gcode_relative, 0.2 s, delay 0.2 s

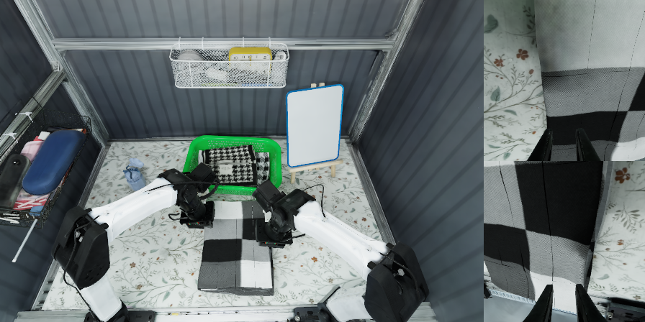R 190 -125 125, 2 23 -97, -2 -97 -23, 21. L 259 58 110, -2 -22 -98, -2 -98 22, 21. Camera -122 -53 895, 64 -1 -77, -2 -100 -1

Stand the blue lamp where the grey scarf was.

T1 G91 G1 X0.0 Y0.0 Z0.0 A0.0 B0.0 C0.0 S21.6
T2 G91 G1 X0.1 Y0.3 Z-0.2
